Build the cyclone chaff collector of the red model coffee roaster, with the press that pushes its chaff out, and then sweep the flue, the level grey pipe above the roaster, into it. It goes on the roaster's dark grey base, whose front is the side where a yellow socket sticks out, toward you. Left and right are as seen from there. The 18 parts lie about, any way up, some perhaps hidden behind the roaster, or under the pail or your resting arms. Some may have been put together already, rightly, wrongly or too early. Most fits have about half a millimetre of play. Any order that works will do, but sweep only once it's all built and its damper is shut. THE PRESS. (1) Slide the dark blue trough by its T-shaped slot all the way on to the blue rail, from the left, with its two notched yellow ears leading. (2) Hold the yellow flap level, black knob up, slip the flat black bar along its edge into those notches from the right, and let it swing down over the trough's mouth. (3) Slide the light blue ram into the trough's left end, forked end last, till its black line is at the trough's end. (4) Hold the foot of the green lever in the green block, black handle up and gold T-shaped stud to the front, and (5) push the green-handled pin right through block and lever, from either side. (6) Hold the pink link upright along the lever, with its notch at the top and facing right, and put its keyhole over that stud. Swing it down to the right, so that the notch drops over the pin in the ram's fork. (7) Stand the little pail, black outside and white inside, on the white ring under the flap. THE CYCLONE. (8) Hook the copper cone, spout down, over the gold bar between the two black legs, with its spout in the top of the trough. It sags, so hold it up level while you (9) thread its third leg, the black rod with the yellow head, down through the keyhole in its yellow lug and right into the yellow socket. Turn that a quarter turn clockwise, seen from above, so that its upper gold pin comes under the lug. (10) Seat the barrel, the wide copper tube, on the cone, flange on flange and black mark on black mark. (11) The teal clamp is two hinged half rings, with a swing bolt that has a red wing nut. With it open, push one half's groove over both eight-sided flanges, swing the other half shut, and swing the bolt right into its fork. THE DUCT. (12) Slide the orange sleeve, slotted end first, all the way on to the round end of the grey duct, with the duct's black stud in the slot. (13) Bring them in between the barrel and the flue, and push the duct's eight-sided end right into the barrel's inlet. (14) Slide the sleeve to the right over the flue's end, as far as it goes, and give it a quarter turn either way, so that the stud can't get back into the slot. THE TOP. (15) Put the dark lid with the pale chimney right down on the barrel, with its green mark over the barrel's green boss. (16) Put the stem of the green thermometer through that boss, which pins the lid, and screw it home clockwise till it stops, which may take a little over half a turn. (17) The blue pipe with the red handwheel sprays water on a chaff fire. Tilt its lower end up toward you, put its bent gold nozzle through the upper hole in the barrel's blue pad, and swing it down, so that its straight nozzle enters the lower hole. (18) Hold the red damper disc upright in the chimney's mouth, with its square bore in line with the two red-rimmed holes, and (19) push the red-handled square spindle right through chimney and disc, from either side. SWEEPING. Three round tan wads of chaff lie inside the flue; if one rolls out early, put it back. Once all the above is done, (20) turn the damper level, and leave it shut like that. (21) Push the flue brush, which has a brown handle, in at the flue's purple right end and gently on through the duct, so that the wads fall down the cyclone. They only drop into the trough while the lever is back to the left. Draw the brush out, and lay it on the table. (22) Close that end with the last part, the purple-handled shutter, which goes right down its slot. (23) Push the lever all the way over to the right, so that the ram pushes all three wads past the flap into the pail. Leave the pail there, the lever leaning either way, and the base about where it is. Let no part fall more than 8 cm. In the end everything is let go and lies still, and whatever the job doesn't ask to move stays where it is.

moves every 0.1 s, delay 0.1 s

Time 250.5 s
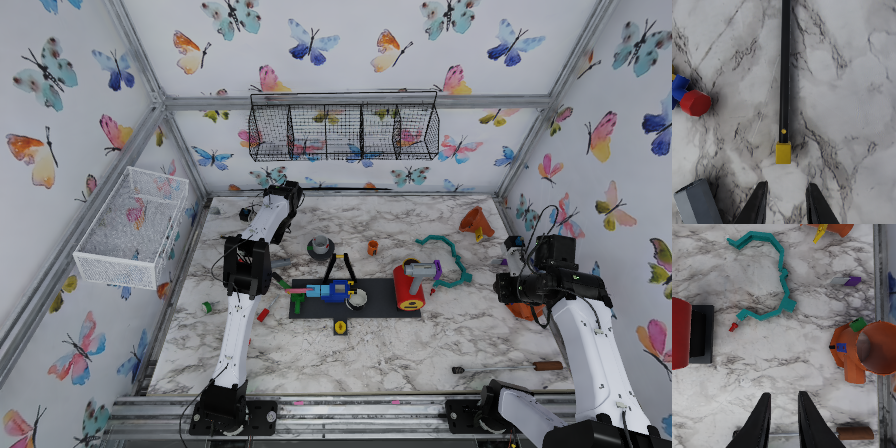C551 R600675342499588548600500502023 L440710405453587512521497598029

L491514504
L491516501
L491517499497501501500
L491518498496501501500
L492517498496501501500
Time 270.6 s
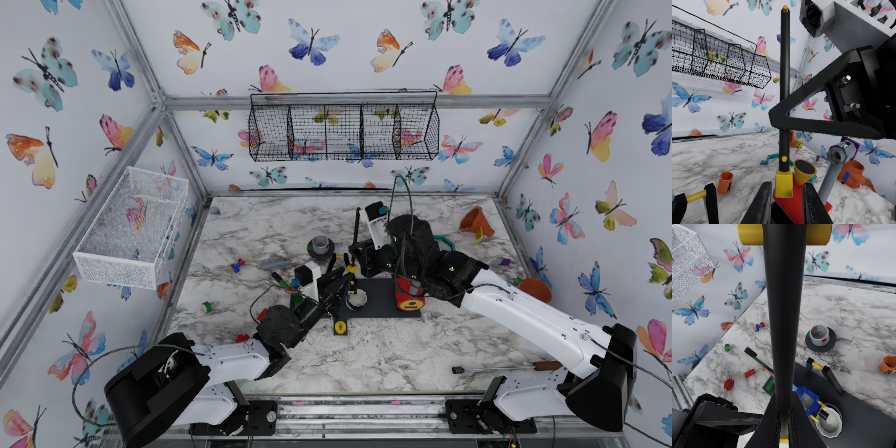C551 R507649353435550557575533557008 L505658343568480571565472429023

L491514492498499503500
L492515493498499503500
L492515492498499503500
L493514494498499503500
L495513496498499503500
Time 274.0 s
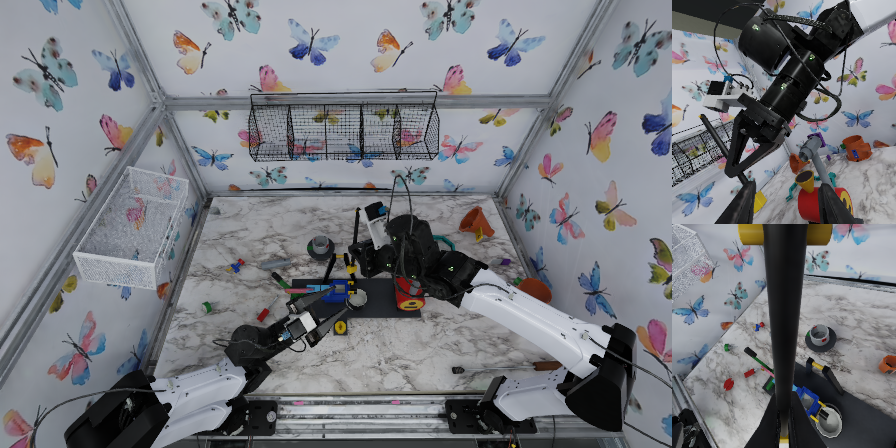C551 R507649353435550557575534557008 L502648322585464539552545428046

R520493467493506511493 L502501486519504510500
R525491462492508514493 L501502486518504510500
R527494463490509515493 L500501485518504510500
R524501469489509513493 L499499486517504508500
R522501469487509514493 L500501485518504509500
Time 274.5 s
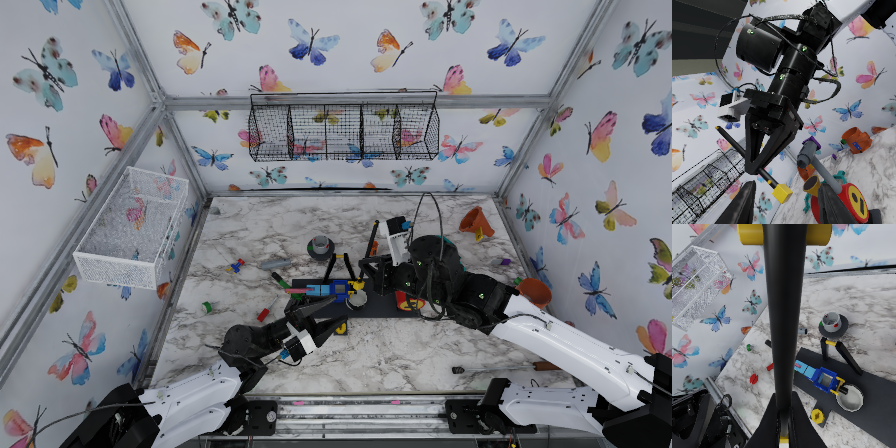C551 R513644339430543556571550550008 L502648316590465525543567440046

R522501467486510516493 L501504486519504511500
R518505475488508512493 L501503489515504508500
R517503477487508514493 L500501489516504508500
R515503479486508515493 L500501488518503509500
R512506476484507517493 L498497487522502509500
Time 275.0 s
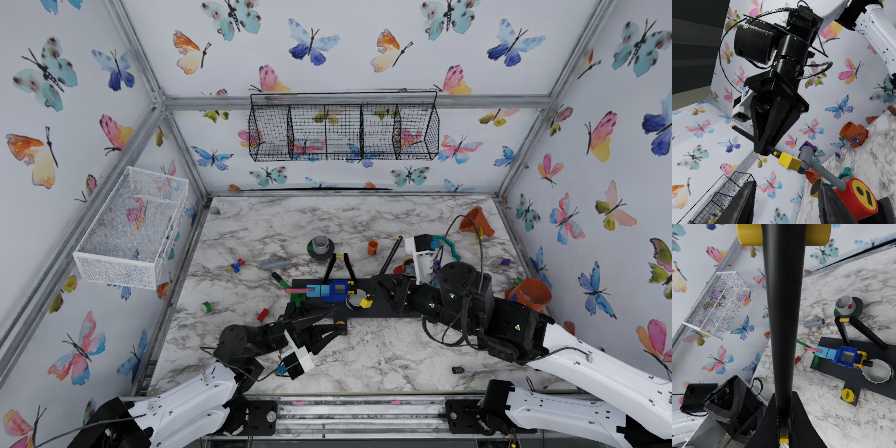C551 R518641327425535556561570537008 L502649312594471514533582454046

R509501476483507520493 L497493485525502508500
R505500482482507521493 L498494486526502509500
R501502486482506520493 L499497487525502510500
R501504493486505515493 L500498491518502508500
R499506495486505514493 L500497494513501505500
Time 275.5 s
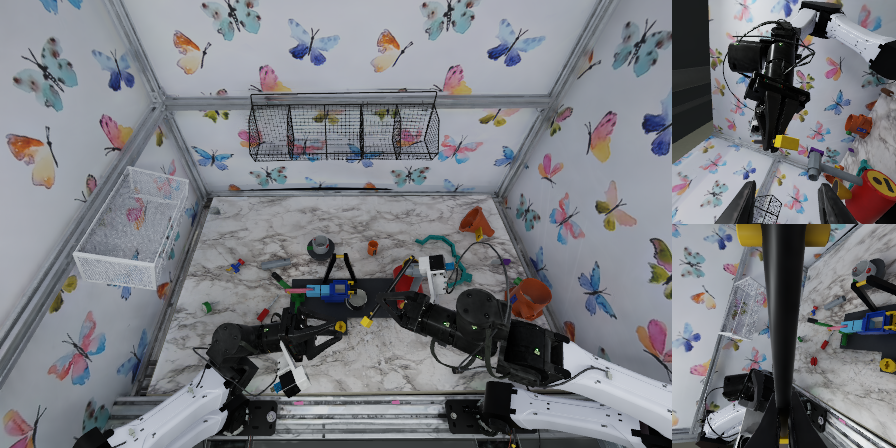C551 R519640317419527552542588519008 L500648306597476504524595481046

R499506495487504513493 L500496497509501503500
R498507494487503512493 L499493498508500502500
R498507496488503511493 L499490499506500501500
R498508497488503510493 L499490500504499500500
R498510498488503509493 L499491501
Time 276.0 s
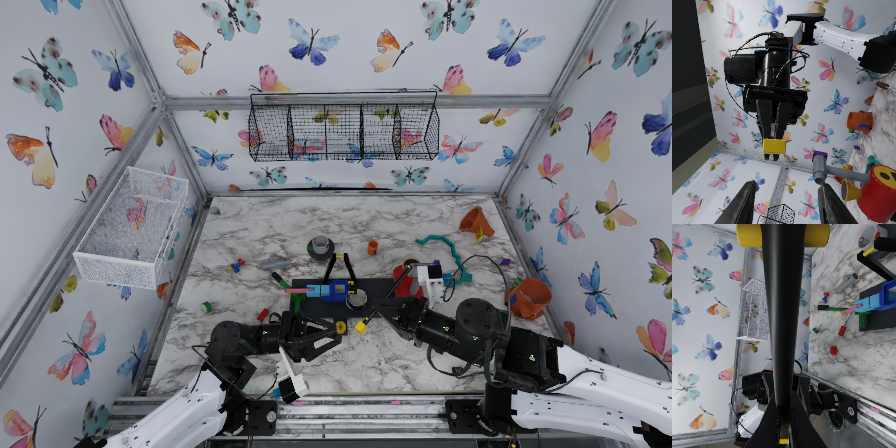C551 R517640314416522550527596502008 L500648304598480500520598492046

R499510499490503507493 L499492501
R501509500494503505493 L499492501
R502508501497502502493 L499493502
R503508501 L499496502
R504507501 L499498501
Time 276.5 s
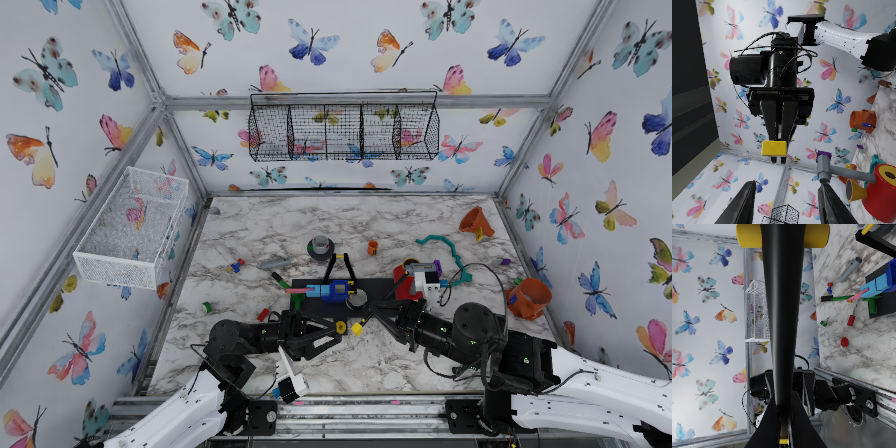C551 R516641314415520549520598494008 L500647304598480500520598494046

R504507501
R503507501
R502504501
R501502501
hold
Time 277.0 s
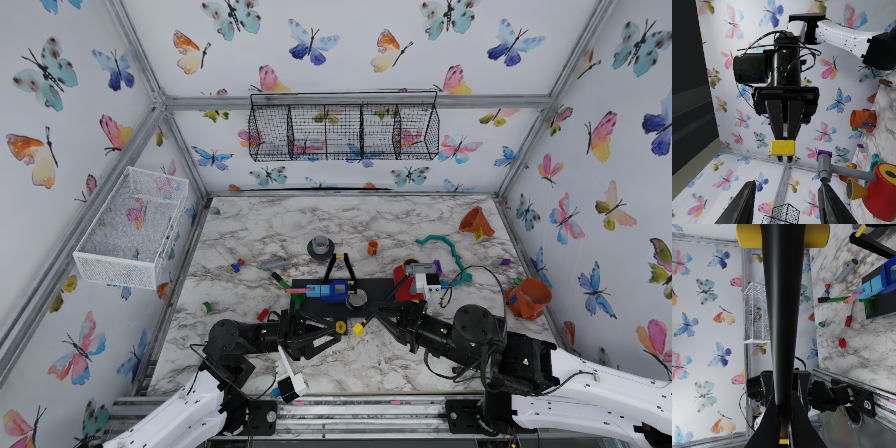C551 R516643314416521550521598493008 L500647304598480500520598494046

hold
L503501503498498500500
L506502506496496501500
L510500506496496501500
L512499505497495501500
L513497503499496500500
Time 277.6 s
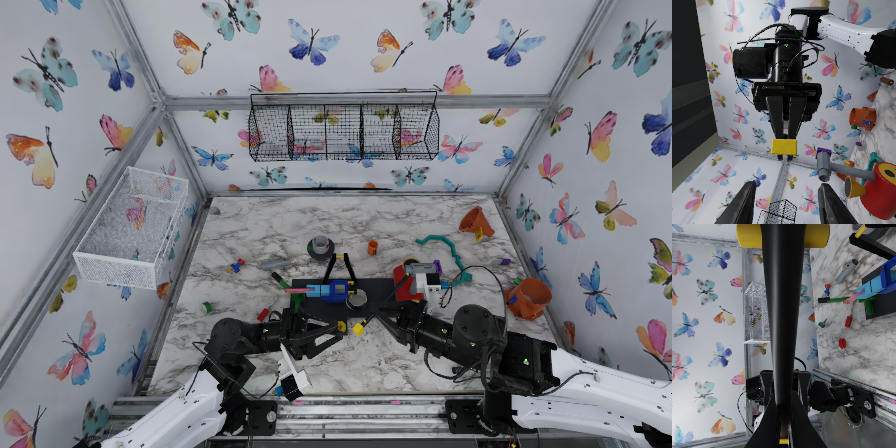C551 R516643314416521550521598493008 L501646305598480503521597491046

L513496502500496500500
L513496501502497499500
L512495500503498499500
L512496501503499499500
L511495500503499499500
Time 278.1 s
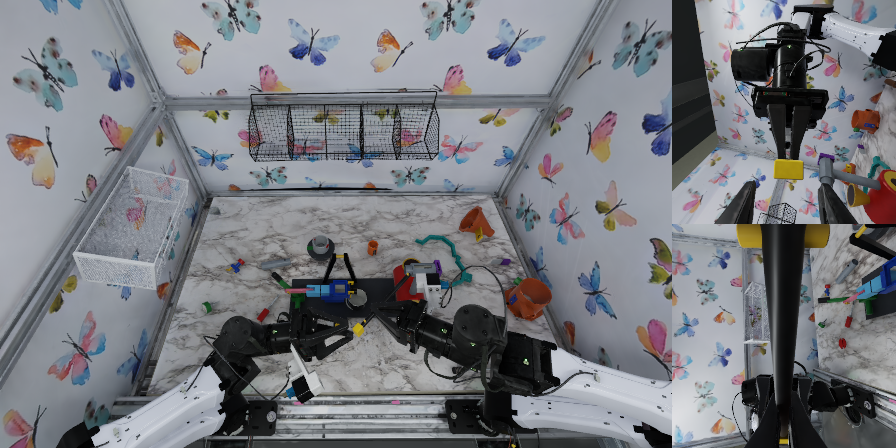C551 R516643314416521550521598494008 L507644304598480504521597490046

L509495499504499499500
L508494498504500498500
L508495498504500498500
L509496498503500499500
L506495498504500498500
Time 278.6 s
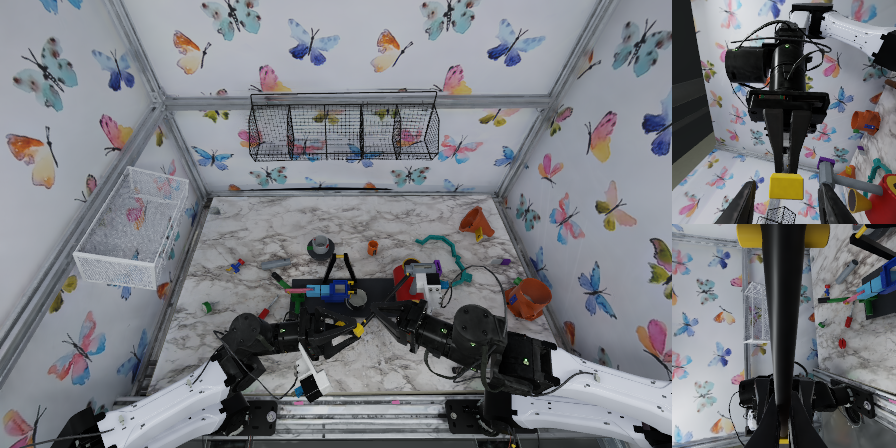C551 R516643314416521550521598494009 L510644304598481504520598490046

L503494498504500498500
L501495499504500498500
L501495498503500498500
L501496498503500498500
L501496498503500498500
L501497498503500498500
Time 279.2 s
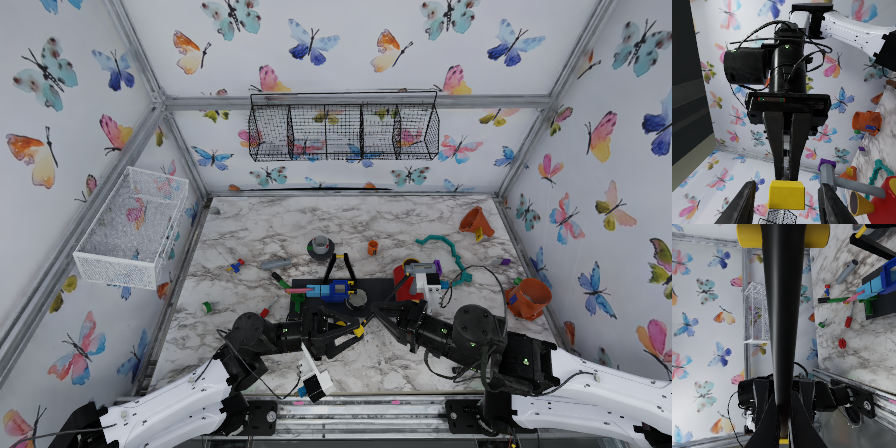C551 R516643314416521550521598494009 L511643304598480504520598491046

L501498499
L500498499
hold
hold
hold
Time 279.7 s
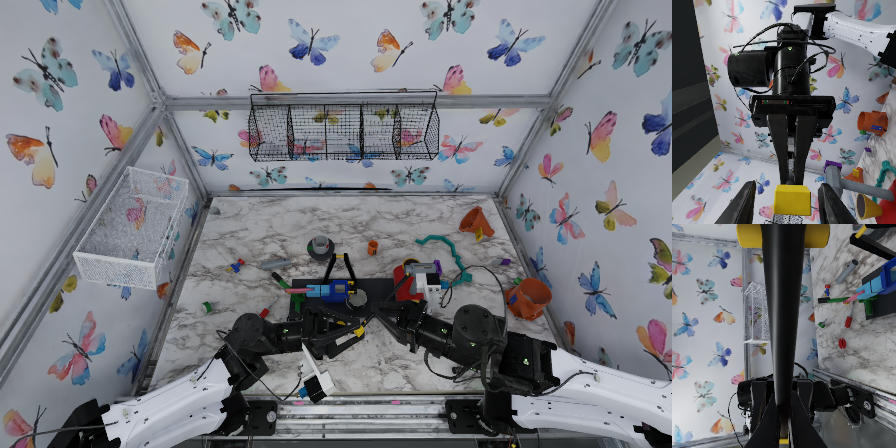C551 R516643314416521550521598494009 L511642304598478504522597493046

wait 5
L500502500
hold
L500502500
L500502500
L500502500
L500502500
L500502500
L500502500
L500502500499500501465
L500502500499500501465
L501502501499500501482
R500502500 L500501501500500500491
R500502500 L500501501500500500491
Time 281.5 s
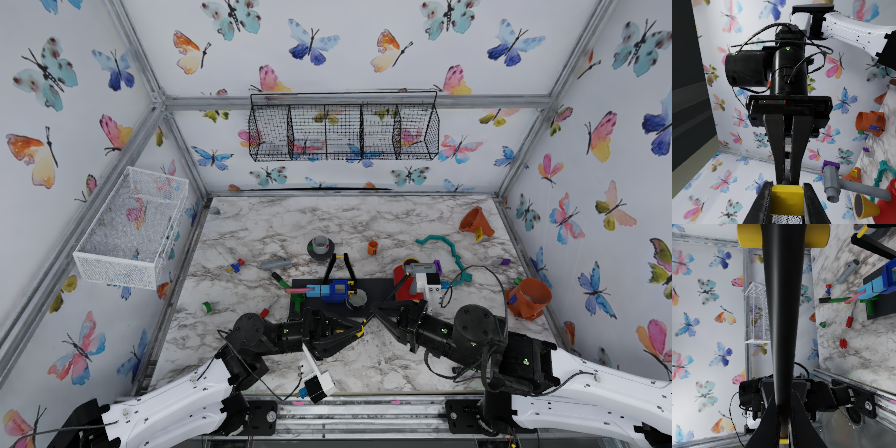C551 R516643314416521550520598494008 L511643304598479503521598493021

R500502500 L500500500500500500491
hold
R500502500
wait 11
R500501500500500500514
R500501500500500500511
R500501500500500500508
R500498500
R500496500
R500496500
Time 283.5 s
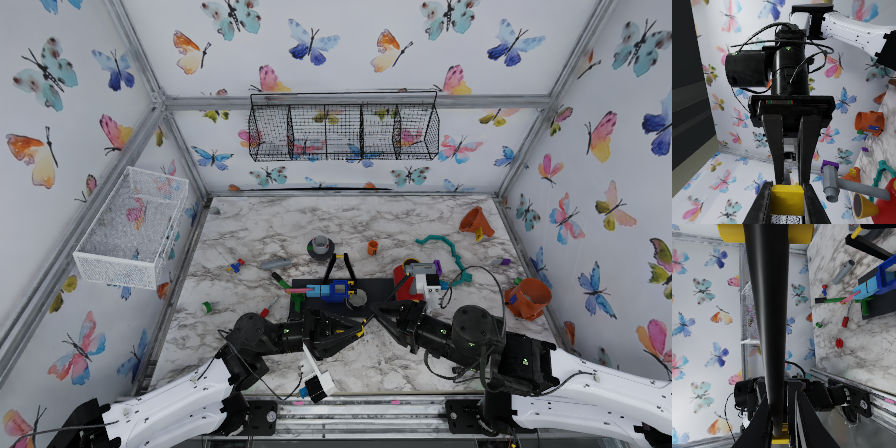C551 R517644314416522550522597494019 L511643304598480504521598493022

R500496500
R500496500
R500496500
R500496500
R499496500
R499497500
R499498500
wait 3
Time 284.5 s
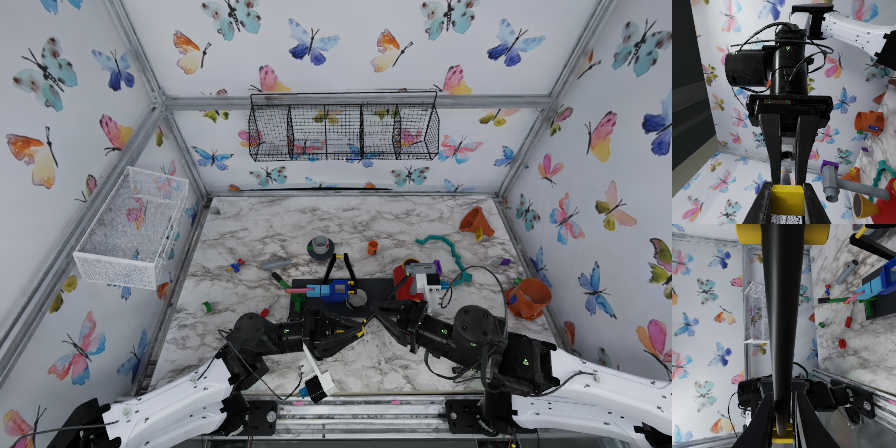C551 R516643314416521550521598494019 L511643304598480504521598493022

hold
R507504498499501497500
R513508495498501495500
R518507493498502495500
R520506491498502495500
R519505492498502495500
R518505493498502495500
R516504492498501496500
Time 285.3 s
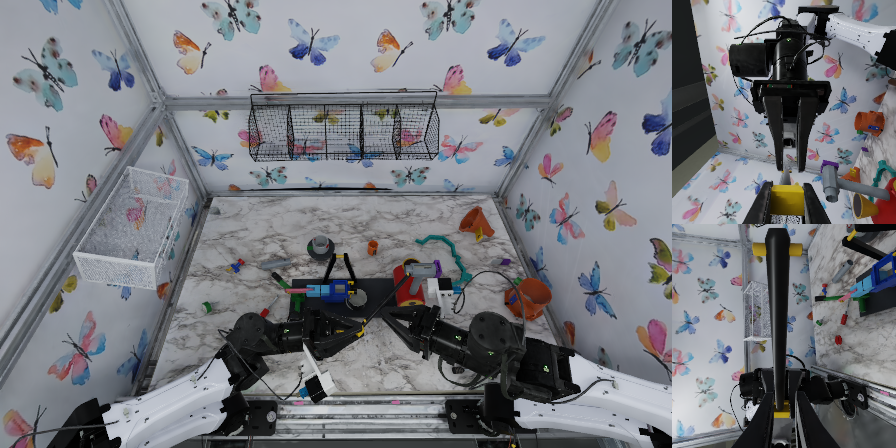C551 R523642310416522550522597494019 L511643304598480504521598493022

R513502491498499497500
R513506493497497494500
R513511495496496491500
R521512501494495489500
R530510507494495488500
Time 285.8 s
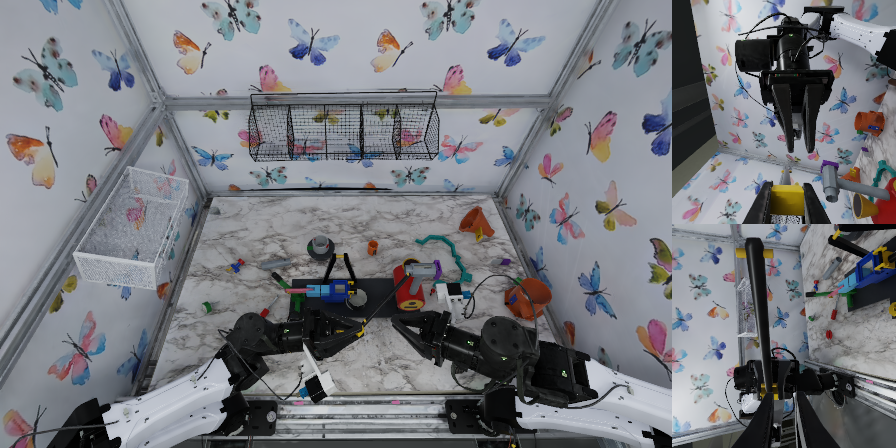C551 R527645308416527547526596491019 L511643304598480504521598493022

R535505513495497489500
R534502511496495490500
R531502510497495491500
R529503510498495491500
R517503502498492493500
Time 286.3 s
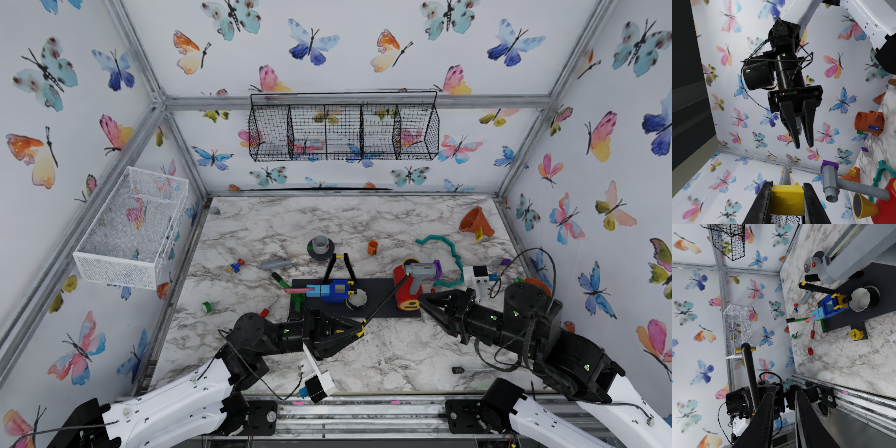C551 R543645320424537554534593484019 L511643304598480504521598493022

R515504504499493493500
R517503509500495492500
R524501517501499492500
R526500521503500491500
R525500521504500490500
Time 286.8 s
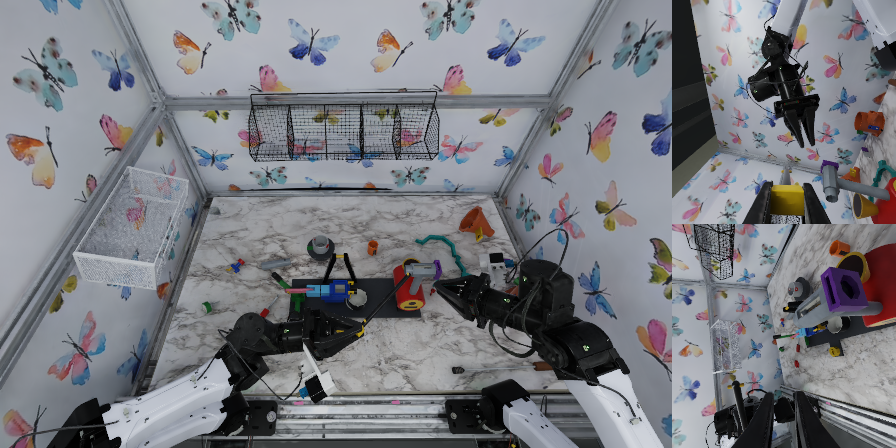C551 R553647329431545557542589481019 L511643304598480504521598493022

R525500522505500490500
R518498515504499492500
R519499517504500491500
R520500520504501490500
R526500527505503489500
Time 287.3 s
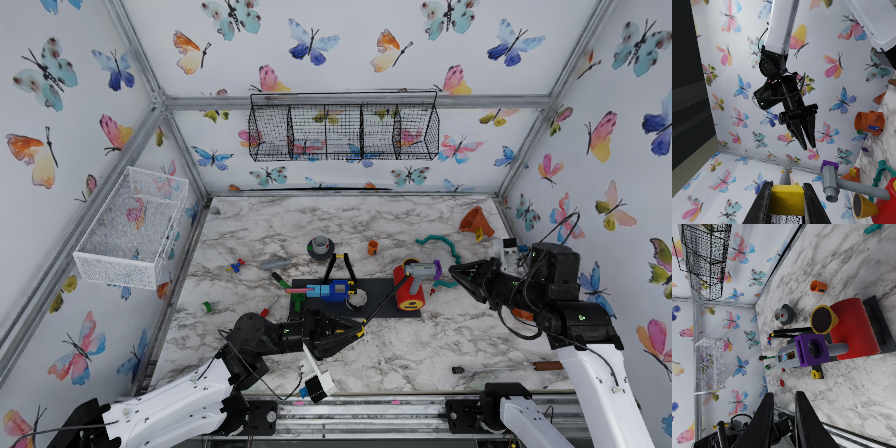C551 R563649339440550562551584481019 L511643304598480504521598493022

R521500522504502491500
R522499524505502491500
R525499528506503490500
R529497533507504488500
R524497528506503490500
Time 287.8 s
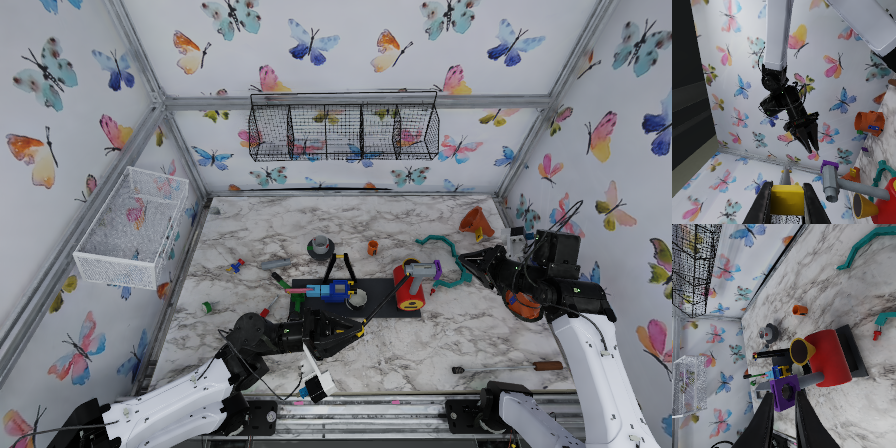C551 R572653350449556565558579478019 L511643304598480504521598492022

R524498528506503490500
R526500530505504489500
R529501536505505488500
R524500530505504490500
R525501530505504490500
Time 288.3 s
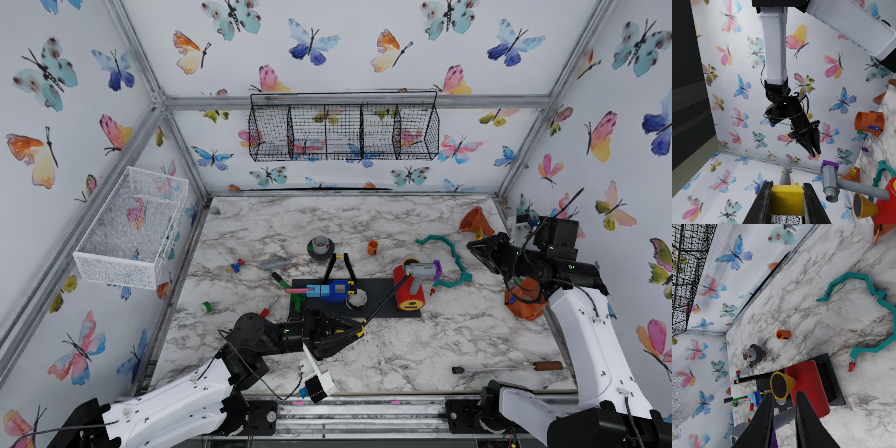C551 R582658362459560569566572476019 L511643304598480504521598493022

R527501532504504490500
R530504537504505489500
R525502531503504491500
R524503530503504491500
R526503533504504491500
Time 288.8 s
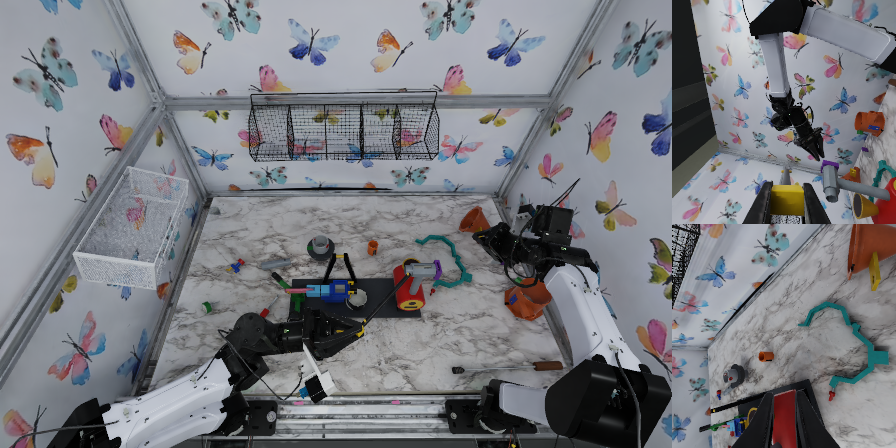C551 R590663372468563571570566474019 L511643304598480503521598493022

R529506538503505490500
R525505531502504491500
R524505531502504491500
R525505533503504491500
R529509538502505491500
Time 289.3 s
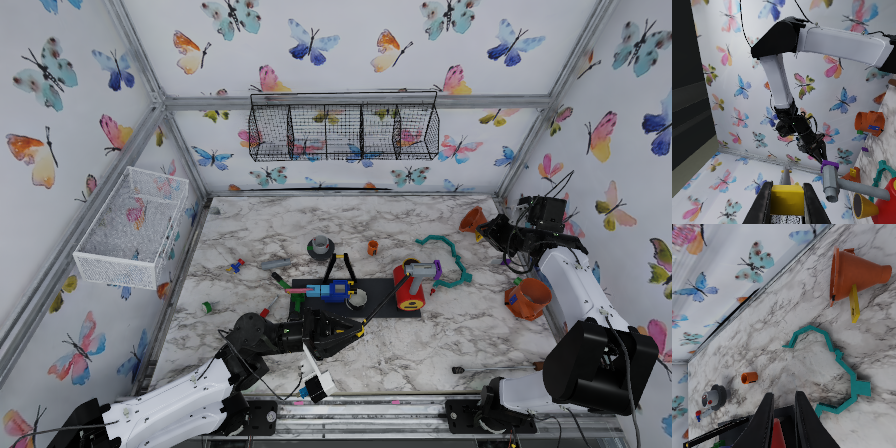C551 R598668384477566572575559470019 L511643304598480503521598493022

R525509531501505492500
R525509530501505492500
R525508532501505491500
R528511538501505491500
R522508528501504493500
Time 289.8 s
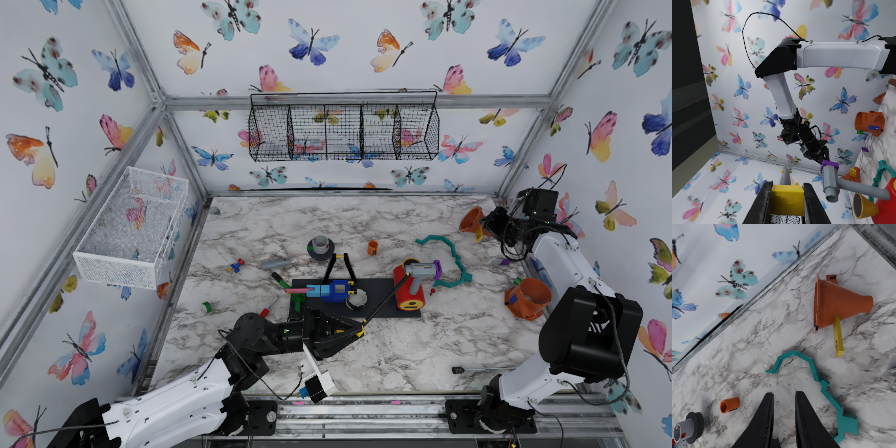C551 R605674395485568572578553466019 L511643304598480504521598493022

R521511527500504493500
R522512529500504493500
R525514537500504492500
R525519536499503493500
R522518531499503493500
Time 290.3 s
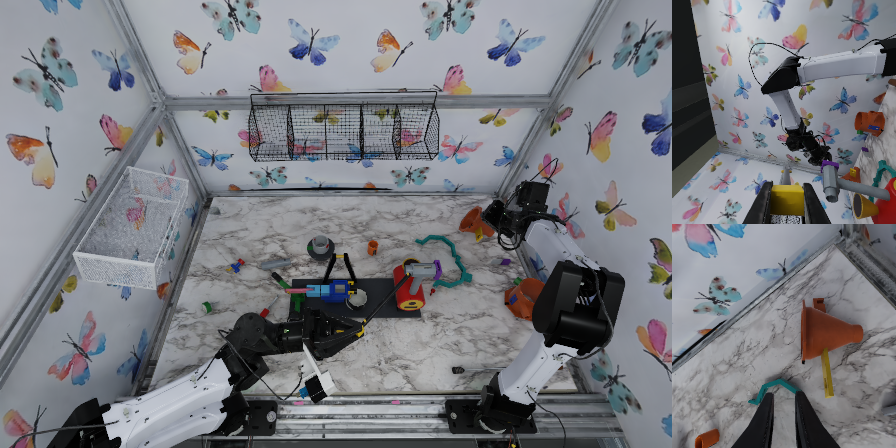C551 R612681407493570571580546463019 L511643304598480504521598493022

R520513526499503494500
R518508522500503495500
R515506519500502496500
R513506515500502496500
R512506512499502497500
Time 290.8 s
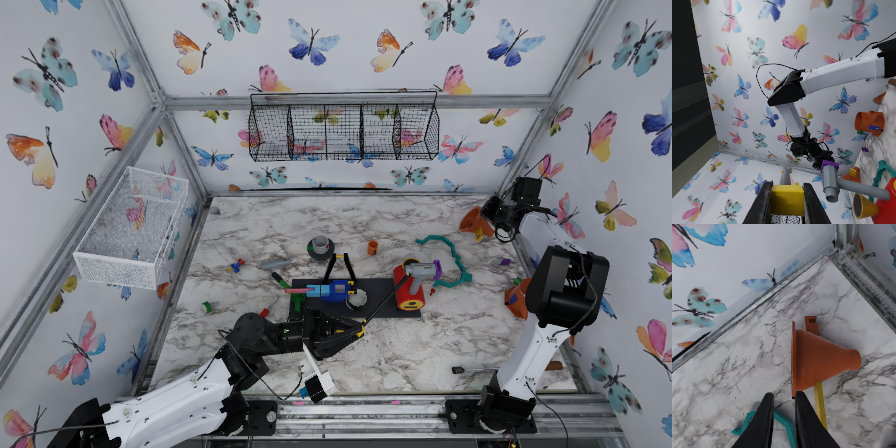C551 R617687416498571571582542461019 L511643304598480504521598493022

R511506511499502497500
R510505511
R510506510
R509507510
R509507509
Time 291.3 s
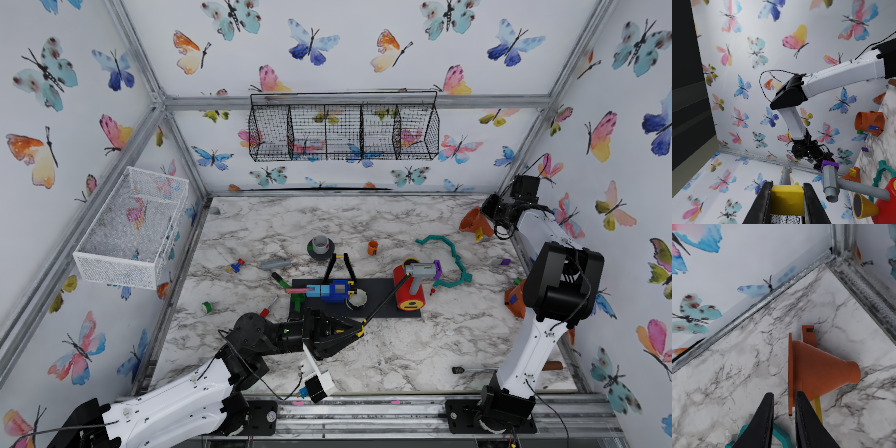C551 R619688419500570571582541460019 L511643304598480504521598493022

R508506506
R507504503
R507503502
R507503502
R506503502
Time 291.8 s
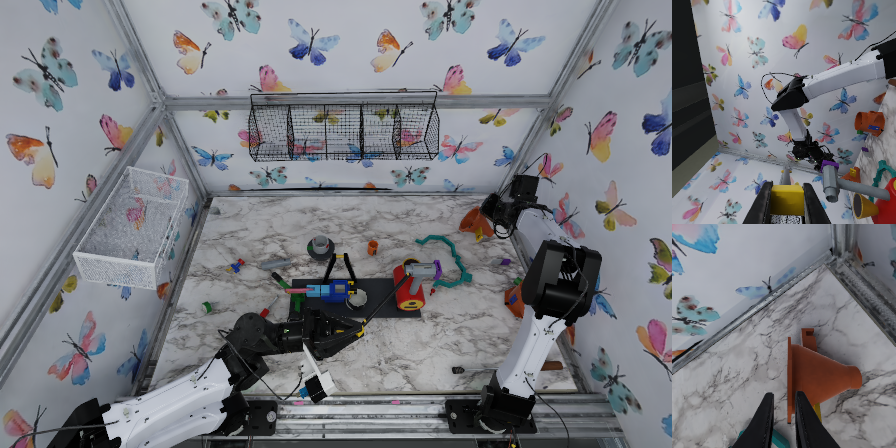C551 R619689420500571571582540460019 L511643304598480504521598493022

R505503501
R503504500
R501503499
R500503499
R500502499
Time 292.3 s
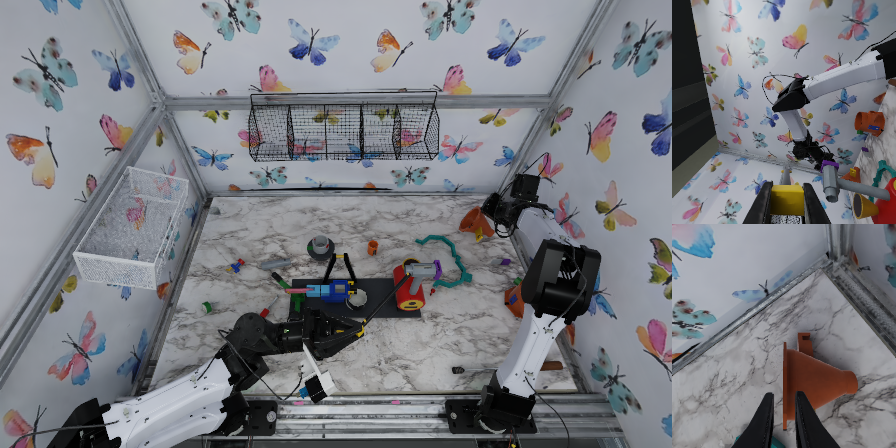C551 R621690421501571570582539459019 L511643304598480504521598493022

R500501499
hold
hold
hold
R500501502500500499492
R500503505500500499492
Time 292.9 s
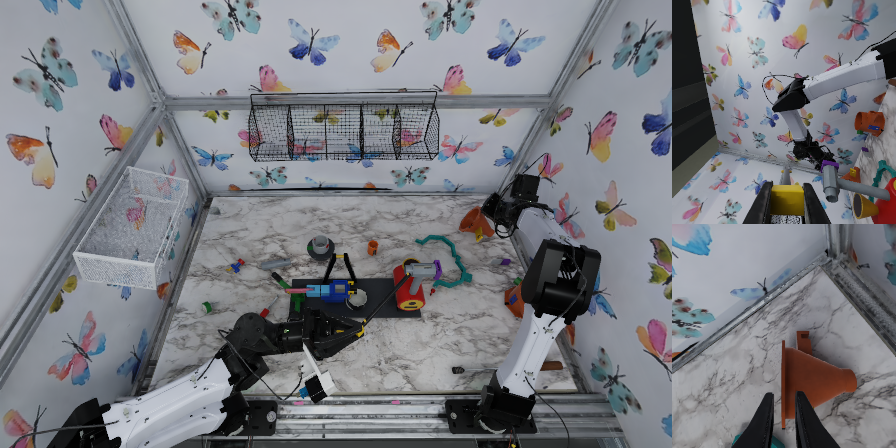C551 R621690421501571570582539459017 L511643304598480504521598493022

R500505507
R500506508500501499500
R499506508
R498505508
R498504509
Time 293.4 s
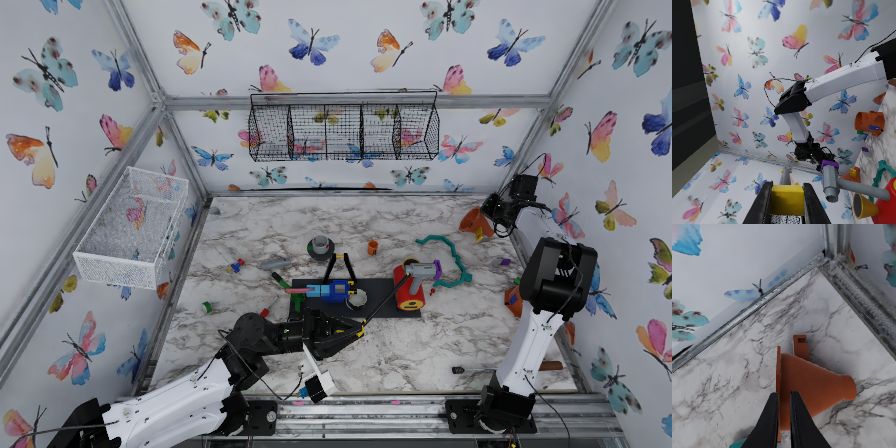C551 R622692423503572569582538458011 L511643304598480504521598493022

R497504509
R497504509
R496503507
R495502508
R495502510
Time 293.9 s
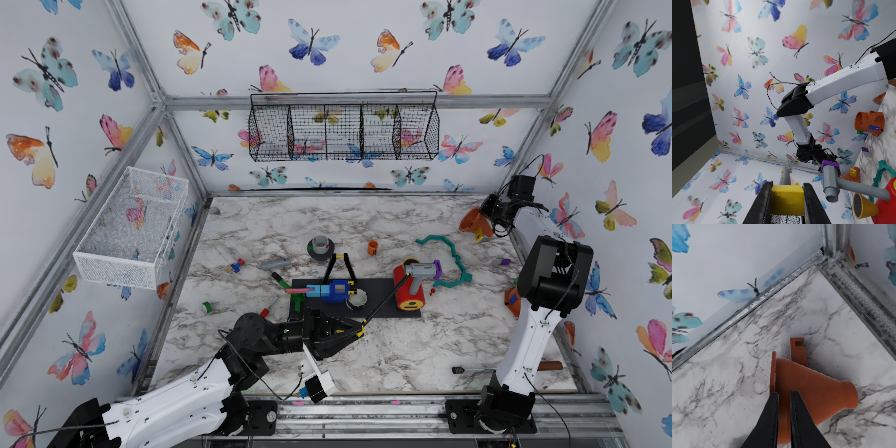C551 R623695424503573568582537457011 L511643304598480504521598493022

R495502511
R495502510
R494504508
R493505507
R492505506
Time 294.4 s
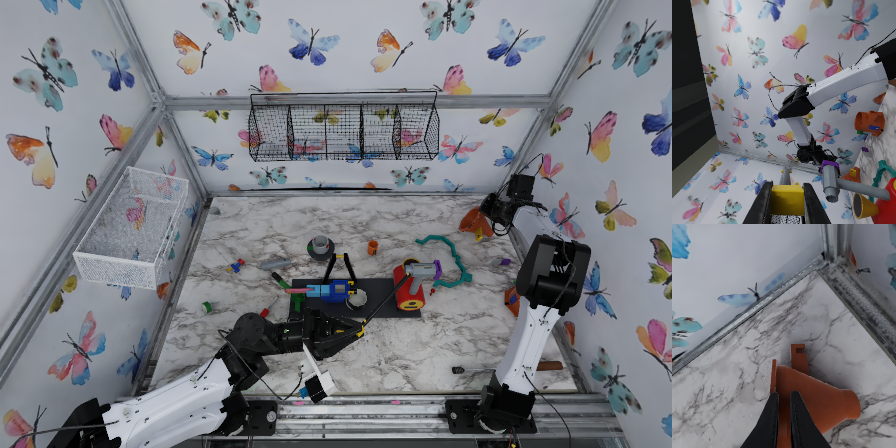C551 R624695426504572570582537457011 L511643304598480504521598493022

R492505504
R492505503
R492506503
R492506503
R493506502
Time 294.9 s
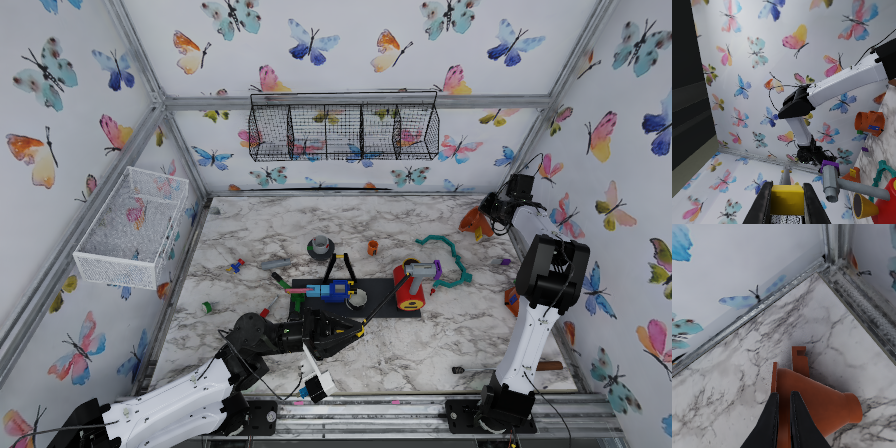C551 R623695428504571571582538458011 L511643304598480504521598493022

R495506500
R497506498
R498506497
R498506497
R498506497
R498506497
R498506497
R498506497
R498506497
R498506497
R498506497
R498506497
R498506497
R498506497
R500500500500500500500
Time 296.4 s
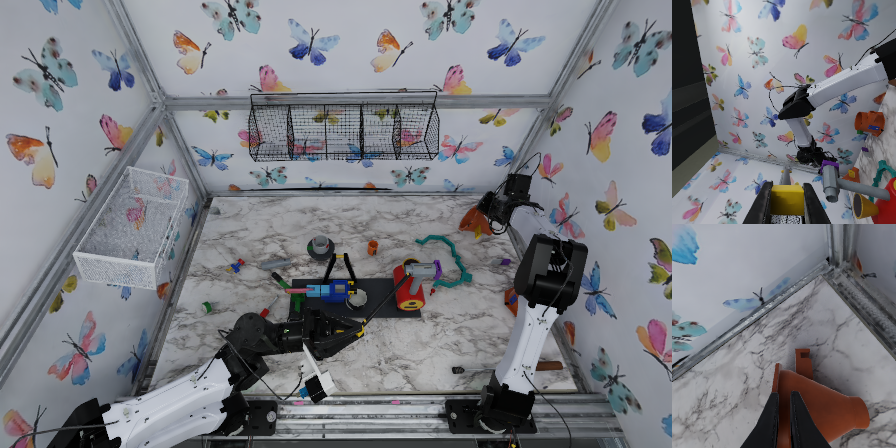C551 R622695428504570571582538458011 L511643304598480504521598493021

hold
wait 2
R500500497498500501506
R500501495496500501506
R499499497496499501500
R498496501496499500500
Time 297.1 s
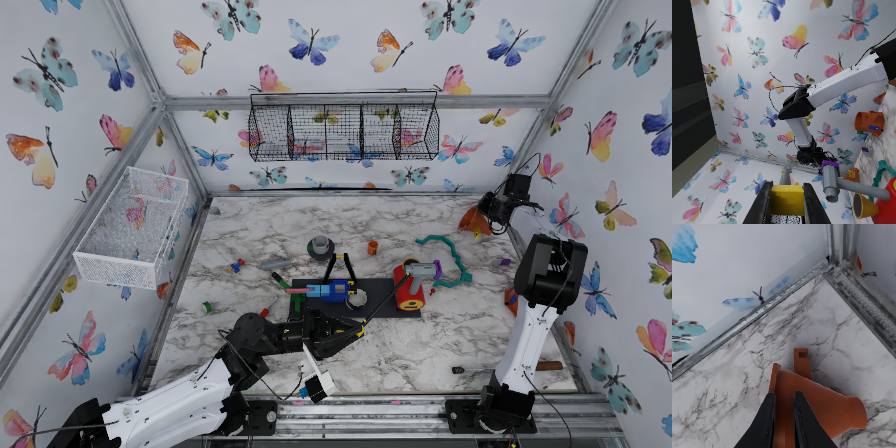C551 R622695428504570571582538457017 L511643304598480504521598493021

R498496503498499500500
R497497504500499499500
R498498502
R498499501
R498499501
R498499501
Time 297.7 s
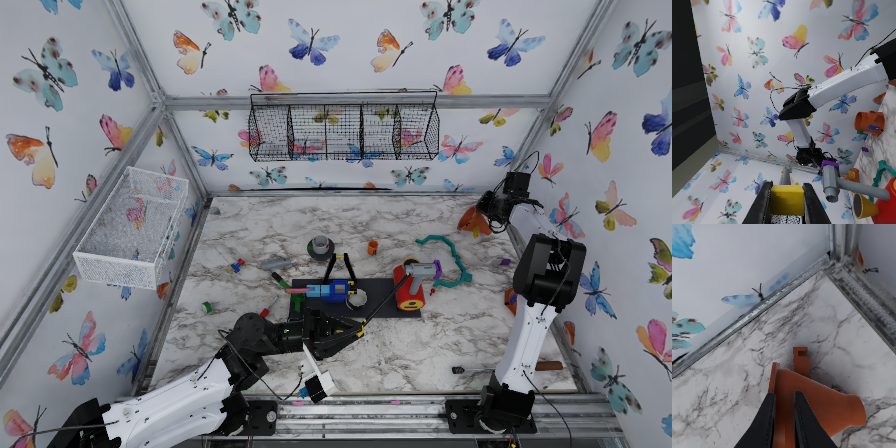C551 R622695428503572569582538457017 L511643304598480504521598493022

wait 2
R497500501
R496500502501499500500
R495501502
R494502501501500501500
R494503500
